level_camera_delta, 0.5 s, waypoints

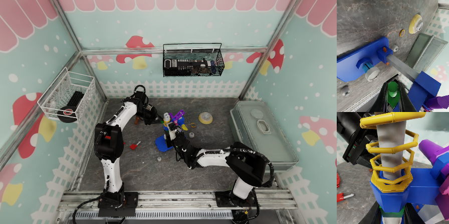R -1 725 446, -46 21 86, 88 -2 47, 30. L -44 722 514, 77 64 2, 60 -73 33, 13. Camera 883, 0 78 63, 100 0 0

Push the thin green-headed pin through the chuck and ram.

R500499500501499500487 L503500494499500500488
